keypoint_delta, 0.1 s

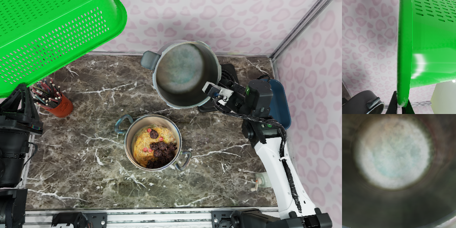R 186 662 315, -48 50 72, 44 -58 69, 49. L -303 438 189, 3 -7 100, 0 -100 -7, 8. Camera 920, 5 95 31, 100 -5 0

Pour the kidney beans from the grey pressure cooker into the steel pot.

R511495511529490522498546465 L500500500500508500500492499
